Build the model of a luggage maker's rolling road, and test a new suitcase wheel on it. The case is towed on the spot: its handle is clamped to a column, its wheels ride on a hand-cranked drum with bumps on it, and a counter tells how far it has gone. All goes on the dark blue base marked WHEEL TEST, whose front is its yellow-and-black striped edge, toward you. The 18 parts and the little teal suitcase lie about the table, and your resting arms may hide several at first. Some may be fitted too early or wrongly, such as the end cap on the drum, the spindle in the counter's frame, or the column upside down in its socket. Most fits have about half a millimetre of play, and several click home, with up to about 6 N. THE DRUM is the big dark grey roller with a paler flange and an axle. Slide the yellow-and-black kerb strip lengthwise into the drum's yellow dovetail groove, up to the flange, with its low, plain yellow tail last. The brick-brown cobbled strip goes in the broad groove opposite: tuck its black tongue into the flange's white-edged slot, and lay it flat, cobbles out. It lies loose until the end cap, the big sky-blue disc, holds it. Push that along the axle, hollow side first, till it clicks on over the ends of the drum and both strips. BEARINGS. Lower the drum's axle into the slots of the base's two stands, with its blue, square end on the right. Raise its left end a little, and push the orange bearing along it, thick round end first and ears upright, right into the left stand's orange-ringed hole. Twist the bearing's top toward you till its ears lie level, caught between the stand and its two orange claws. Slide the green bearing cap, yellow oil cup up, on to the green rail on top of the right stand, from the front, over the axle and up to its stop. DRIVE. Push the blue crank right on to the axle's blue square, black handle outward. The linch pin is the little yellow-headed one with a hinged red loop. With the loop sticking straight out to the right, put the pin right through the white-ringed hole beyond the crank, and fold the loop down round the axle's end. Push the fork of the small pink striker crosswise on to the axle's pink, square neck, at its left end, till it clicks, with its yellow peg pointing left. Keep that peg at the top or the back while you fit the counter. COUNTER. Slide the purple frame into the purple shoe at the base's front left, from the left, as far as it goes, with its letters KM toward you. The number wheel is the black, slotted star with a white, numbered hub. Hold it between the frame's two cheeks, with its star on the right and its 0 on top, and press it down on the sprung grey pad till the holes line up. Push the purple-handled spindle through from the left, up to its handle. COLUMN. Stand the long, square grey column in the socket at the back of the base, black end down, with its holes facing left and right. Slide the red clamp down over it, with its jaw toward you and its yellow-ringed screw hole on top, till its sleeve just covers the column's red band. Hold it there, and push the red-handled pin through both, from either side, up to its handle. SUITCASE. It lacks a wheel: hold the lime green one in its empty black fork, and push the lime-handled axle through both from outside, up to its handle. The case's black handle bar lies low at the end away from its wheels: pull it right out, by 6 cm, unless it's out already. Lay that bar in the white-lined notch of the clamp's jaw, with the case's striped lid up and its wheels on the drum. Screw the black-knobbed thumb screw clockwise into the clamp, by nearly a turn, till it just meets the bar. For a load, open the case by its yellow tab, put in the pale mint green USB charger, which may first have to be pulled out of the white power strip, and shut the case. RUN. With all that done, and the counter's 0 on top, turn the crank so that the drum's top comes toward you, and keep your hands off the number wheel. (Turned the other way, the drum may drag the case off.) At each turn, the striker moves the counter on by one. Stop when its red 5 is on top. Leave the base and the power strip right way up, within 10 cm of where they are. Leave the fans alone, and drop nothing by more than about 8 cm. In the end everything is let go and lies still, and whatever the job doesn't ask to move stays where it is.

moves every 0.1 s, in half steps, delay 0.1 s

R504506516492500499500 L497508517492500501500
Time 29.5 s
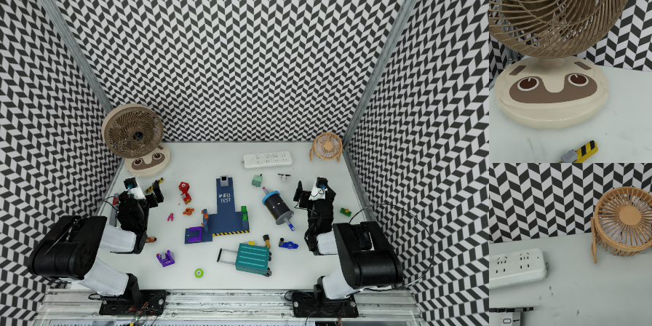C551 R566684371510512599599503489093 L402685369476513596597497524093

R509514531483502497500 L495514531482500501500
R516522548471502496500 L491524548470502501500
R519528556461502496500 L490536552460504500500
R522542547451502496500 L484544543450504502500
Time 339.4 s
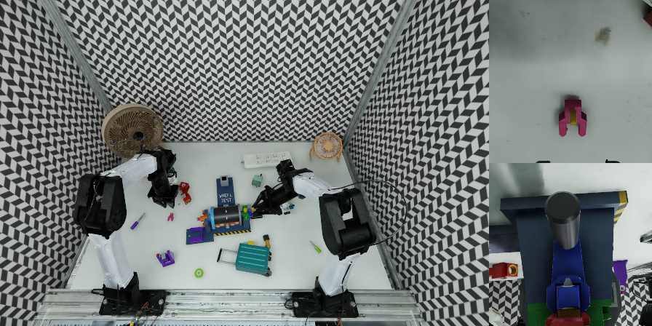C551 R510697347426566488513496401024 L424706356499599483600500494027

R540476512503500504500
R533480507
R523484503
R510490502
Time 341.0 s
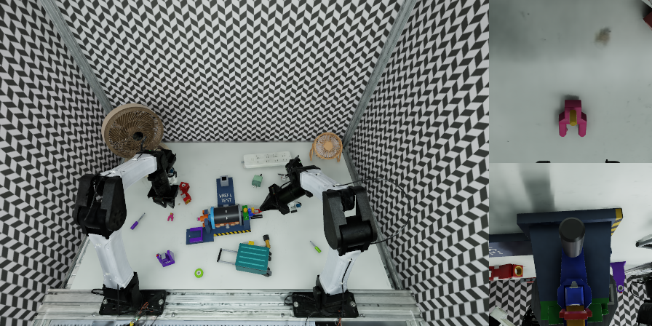C551 R516697349425565488513497401000 L424706356499599483600500494027

hold
hold
hold
hold
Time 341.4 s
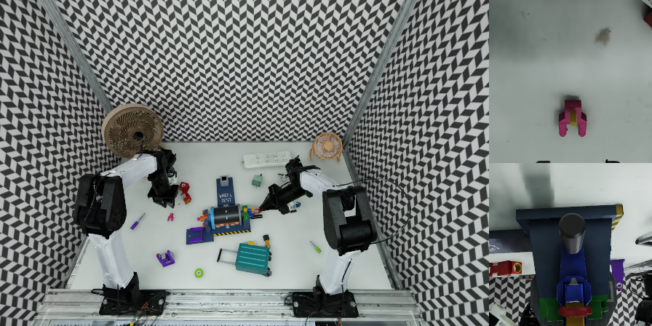C551 R516697349425564488514497401000 L424706356499599483600500494027

R500506500502504498500
R500512498501504496500
R500518500
R501514504504504497500
R501510508504504497500
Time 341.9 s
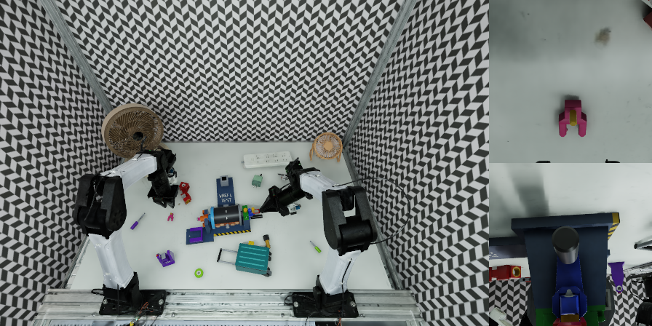C551 R516699348424564488513497401000 L424706356499599483600500494027

R501512506
R499514504
R496520503
R496522503
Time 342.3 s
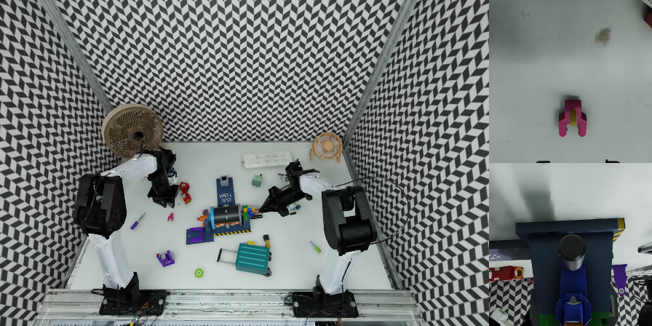C551 R516700349424564489512498401000 L424706356499599483600500494027

R496518503
R494518503
R494520501
R494524501
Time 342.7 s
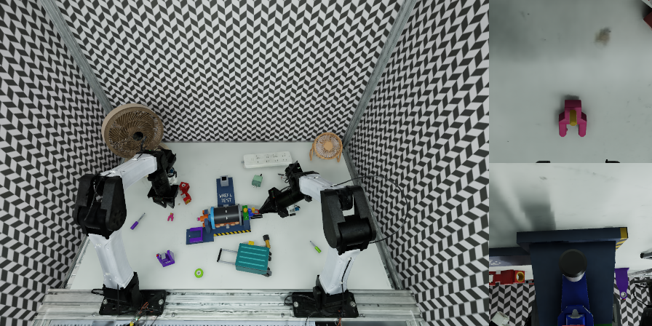C551 R515702349424564490512498401000 L424706356499599483600500494027

R494526501
R496520501
R492516499
R490516500
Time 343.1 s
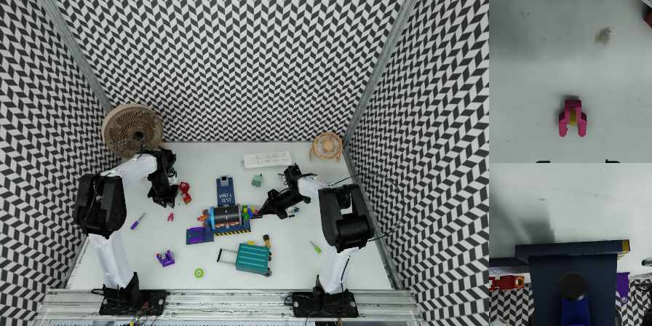C551 R515705349424564490512498401000 L424706356499599483600500494027

R486516498
R484516499
R482514499
R480510499
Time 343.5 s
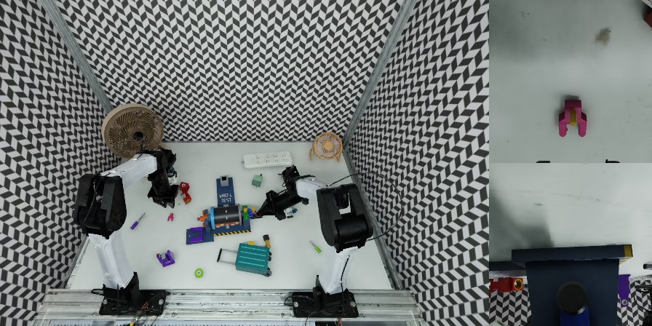C551 R513706348424564490512498401000 L424706356499599483600500494027

R484508500
R484506500
R484506500
R486506502
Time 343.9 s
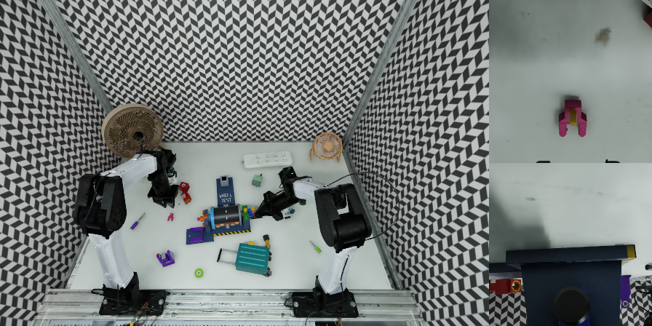C551 R511707348424564489512498401000 L424706356499599483600500494027

R490504502
R490502502
R492502501
R492502501
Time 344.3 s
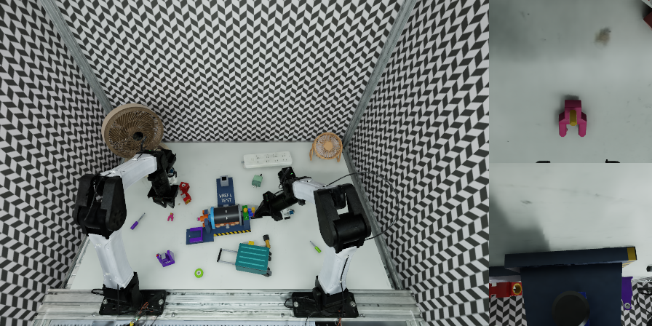C551 R511707348425565489511497401000 L424706356499599483600500494027

R492502501
R492500501
R492500499
R494498499
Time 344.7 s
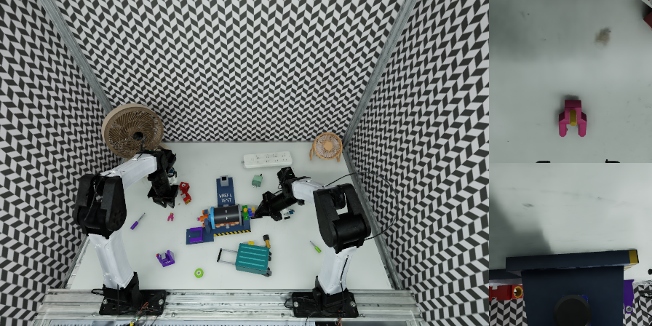C551 R511708348426566490511497401000 L424706356499599483600500494027

R494496499
R496494499
R496494499
R496494499
R496496499
R496496499
R496496499
R496496499
R496496501
R496496501 L500520498
R496496501 L501534496
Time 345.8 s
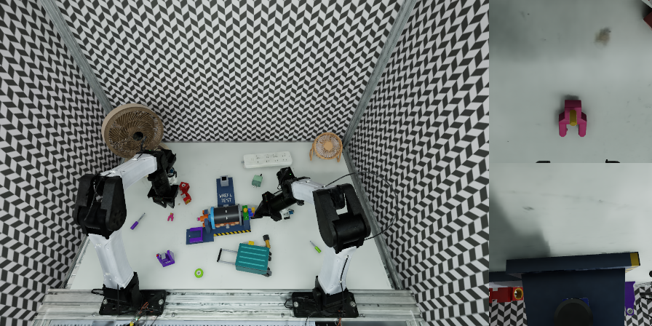C551 R510708348426567490511497401000 L424706357499599484600500494027

R496496499 L501542494
R496496499 L500544490498502498500
R496496501 L499538492
R496496501 L499534492
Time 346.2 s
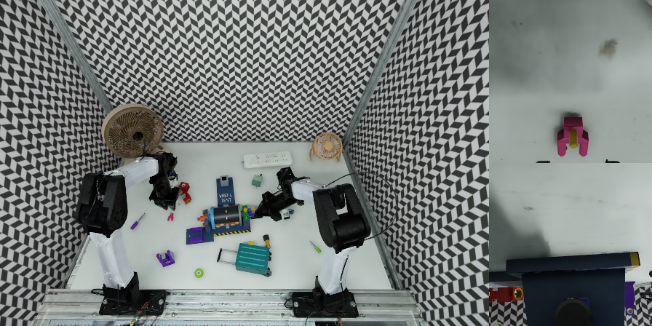C551 R510708348426567490511497401000 L424711356499599483600500494027

R496496499 L499530494
R496496499 L501524494
R496496501 L501524492
R496496499 L500524490
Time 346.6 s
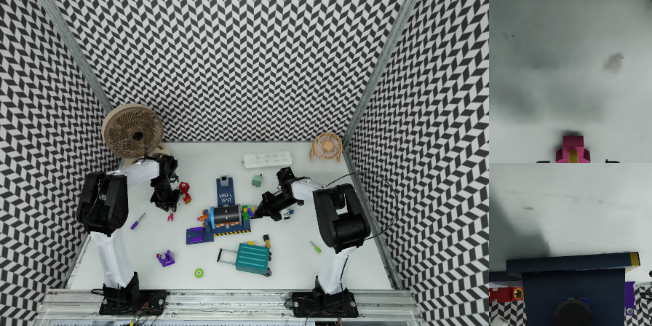C551 R510708348426567490511497401000 L424714356499599484600500494027

R496496501 L500526488
R496496499 L500522490
R496496501 L500516490
R496496501 L498512490
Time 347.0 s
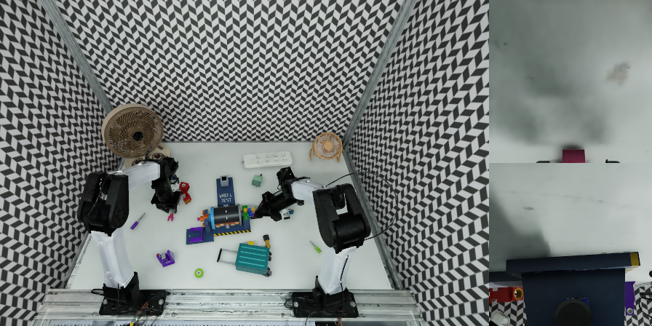C551 R510708348426567490511497401000 L424717356499599485600500494027

R496496501 L498510490
R496496501 L500508488
R496496501 L500508488
R496496499 L500506490
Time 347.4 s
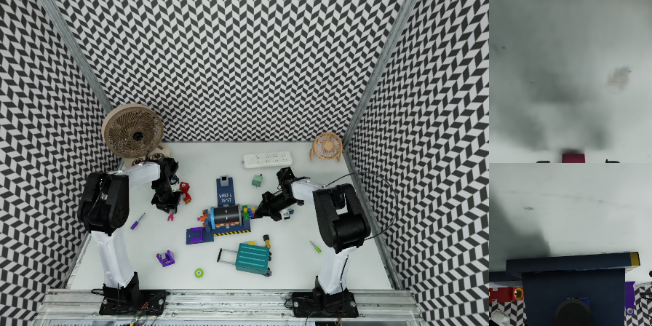C551 R510708348426567490511497401000 L424717356499599485600500494027

R496496501 L499504494
R496496501
R496496499
R496496499
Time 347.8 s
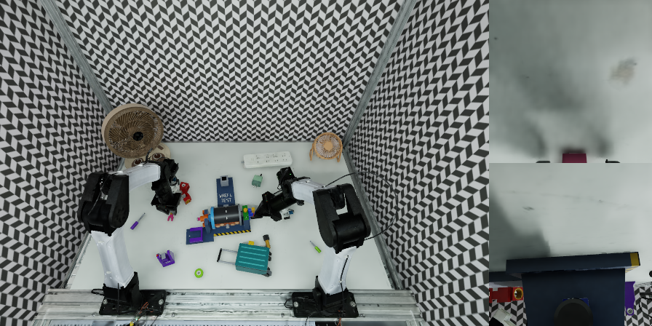C551 R510708348426567490511497401000 L424718355499599484600500493027

R496496501
R496496501
R496496499 L500500500500500500473
R496496501 L500500500500500500473
R496496501 L500500500500500500490
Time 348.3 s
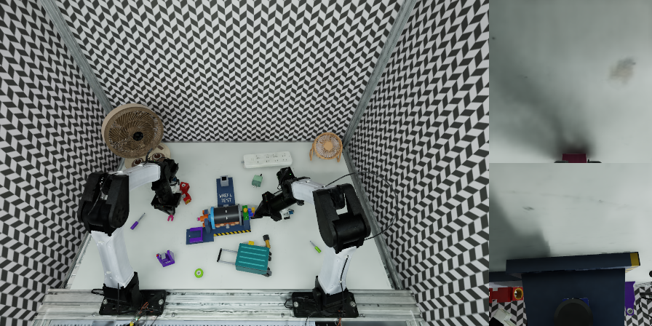C551 R510708348426567490511497401000 L424718355499599484600500493011

R496496501 L500500500500500500490
R496496501 L500500500500500500490
R500500500500500500500 L502476500
R504502499500502498500 L502452498502500498490
R504502499 L508436489506506485490
L516422483512512472490
R523496503500500500500 L523416476518516461490
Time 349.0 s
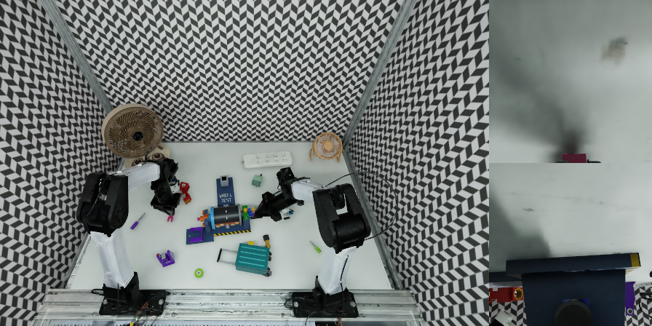C551 R510708348426567490511497401000 L424715353502598483600496492010

R541488506500500502500 L525424468520520456490
R564470508504498501500 L529438465520522456490
R579452512508496499500 L532444471520524458490
R577452514509496495500 L529452481519520467490
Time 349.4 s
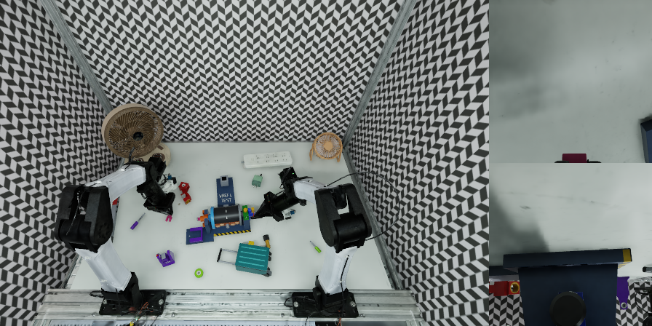C551 R513707348424564489512498401000 L427706348520597489596478483010

R568454506523488490500 L532450487525520466490
R558460497532480487500 L532446483529522463490
R556464493540476484500 L534444485534522458490
R559470499545476479500 L537442490540524457490
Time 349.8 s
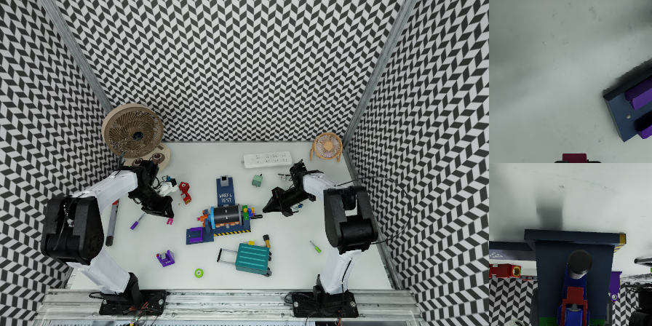C551 R519700349424565491519509402000 L430701343535594494590465473010

R561476503547474476500 L540448498542524457490
R563482502549474474500 L543452501544526459490
R565486500546474473500 L542456508546526460490
R567486500546474471500 L543456514548524460490
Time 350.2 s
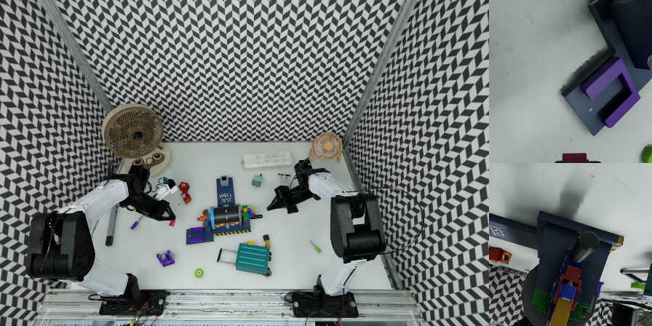C551 R523696349428569497532530410000 L434697340551586502578454458010

R568488495544472469500 L544456520551524462490
R568490493544472469500 L542456524553524461490
R567492492543472467500 L540458526555524463490
R567492490541472467500 L539458528555524463490
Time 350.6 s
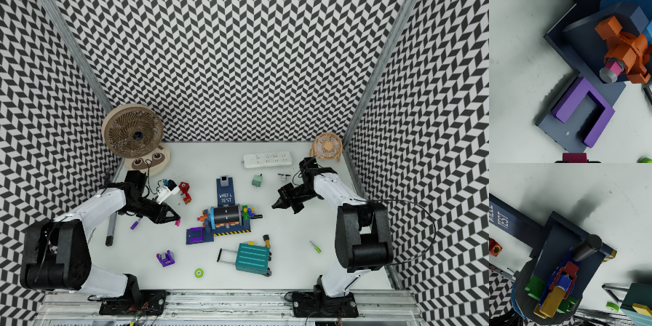C551 R528692349433574503547546425000 L439695340565575510565451442010

R569490491541470465500 L539458530557524465490
R569490491541470465500 L539458530559524464490
R571492491541470463500 L541458530559524464490
R571492489539470464500 L541460528559526464500
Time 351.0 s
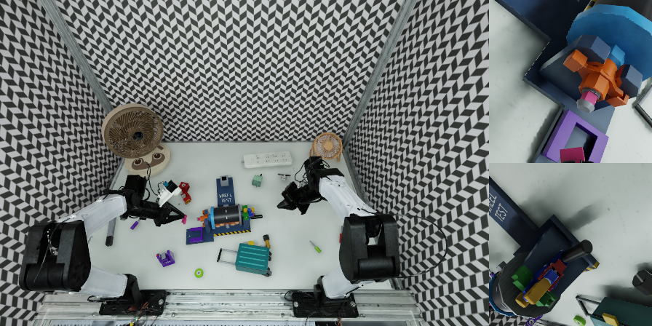C551 R532689348439579509562555445000 L444694341577562516551454427004

R571492489539470462500 L540460526559526464500
R571492487537470462500 L540464522559528464500
R571490487536470460500 L537464515557528465497
R571490485536470458500 L534462511560528466497
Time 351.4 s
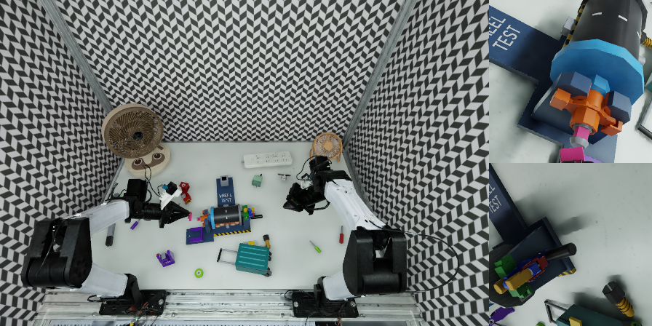C551 R537686347445582515576556467000 L449693343587546519538465414004

R571490485534468458500 L531460505558526467497
R573490485532468457500 L530460499556526469497
R573492485532468457500 L528460496550524472497
R572490483531468455500 L525462492549524474497
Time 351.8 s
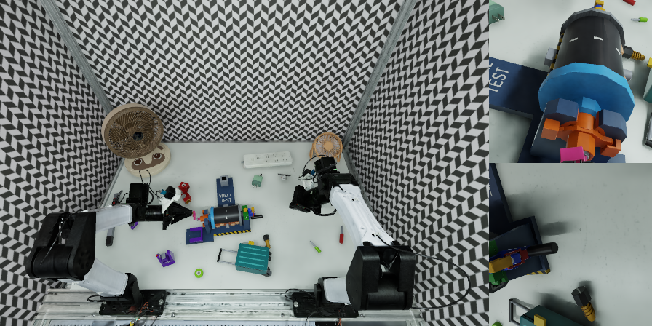C551 R542683345453585522586550491000 L452693343593531518526479406004

R572490481529468455500 L521474491541522477497
R572488481529470453500 L519488491535518480497
R574490478527470451500 L515500494528514486497
R571492477523472452500 L512502496522512488497
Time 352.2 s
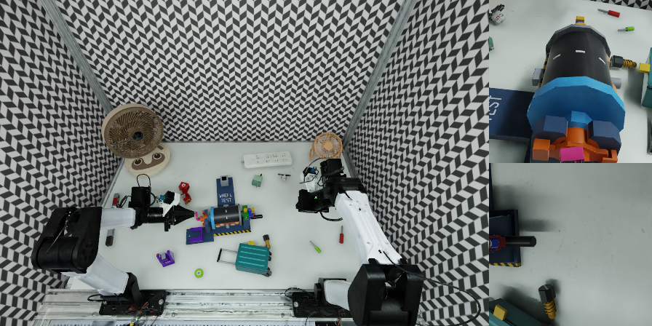C551 R547680343461587529592536515000 L454693342596521515518490402004

R562496482516480461500 L510496500519508491497
R560498485513484464500 L508492499513506494497
R556500485511486466500 L506492499510504498497
R556498483511488466500 L506492501506504499497
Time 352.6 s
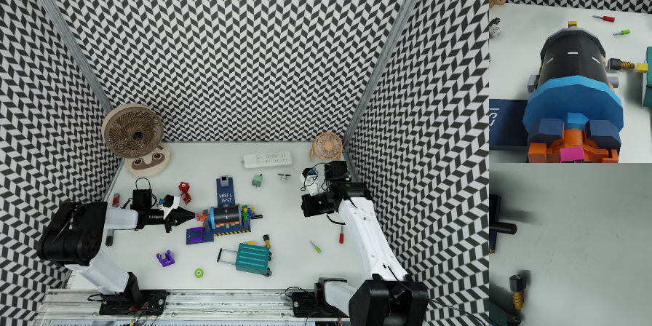C551 R551678341468589533592522531000 L454694341598516514515496401004

R552498484509490468500 L506492501506504499497
R552498486507492469500 L506492501506504499497
R554498485507492469500 L506492501
R554498485508492470500 L504494501
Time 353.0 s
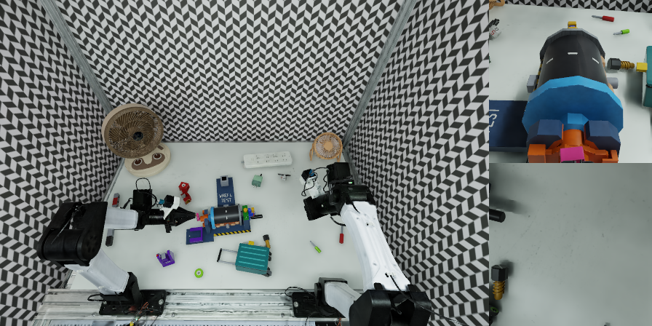C551 R553677340472589536591512541000 L455694341598516513514497401004

R548498486506496475500 L502494502
R543502489503502479500 L500494502
R539504490499506482500 L500496502
R537506492498508484500 L500496500
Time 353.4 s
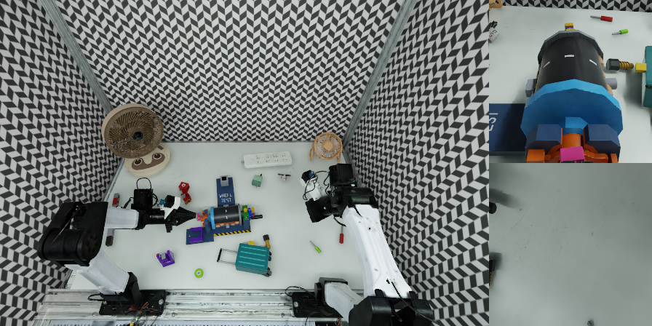C551 R555676339475589538589506546000 L455694341598516513513498401004

R537504492498508486500 L500496500
R535504492500508486500 L500496500
R529502493500508488500
R519502495499504492500
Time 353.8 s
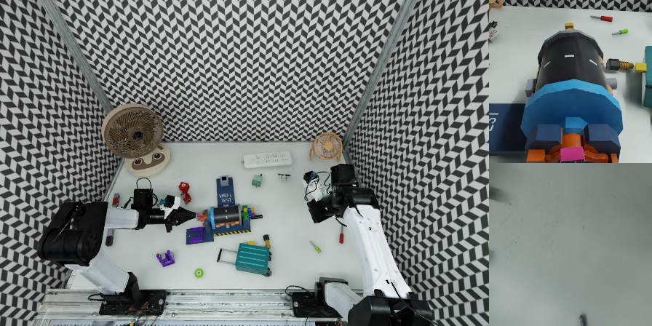C551 R558677339479590538590502544000 L455694341598516513513498401004

R512500498
R506500499
hold
hold
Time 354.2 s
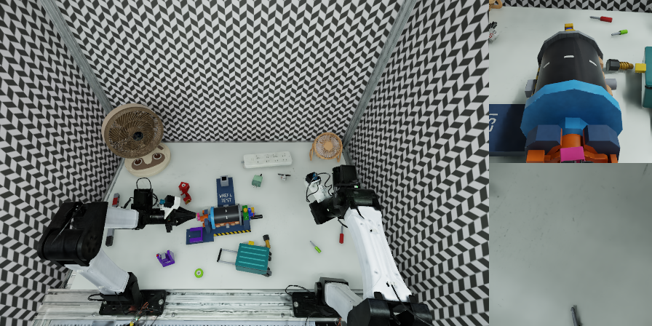C551 R560677338482591537590500543000 L455693341598516513513498401004

hold
R499498504
R499498504
R499498504
R498498502
R498496502
R498496502
R498496502
R498496502
R498496502
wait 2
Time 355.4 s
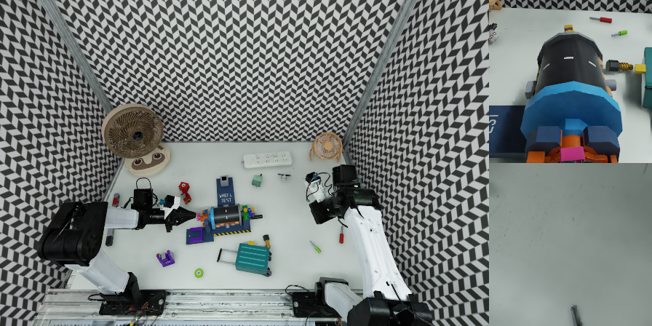C551 R560677338482591537590500543000 L455693341598516513513499401004

hold
hold
L500500500500500500525
L500500500500500500525
L484498499500500500517
